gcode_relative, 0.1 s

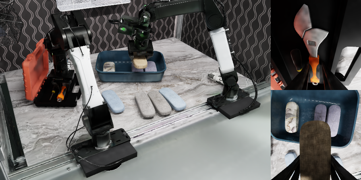R 302 -13 149, 37 -11 -92, -34 -94 -3, 61. L 407 320 23, 7 1 -100, -47 -88 -5, 33. Camera -608 517 667, 73 -41 -55, -48 -87 1

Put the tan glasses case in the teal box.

T1 G91 G1 X10.7 Y-1.1 Z-1.0 A-0.2 B-0.1 C-0.9 S20.2
T2 G91 G1 X0.5 Y-0.6 Z6.9 A0.5 B-0.6 C0.0 S32.7
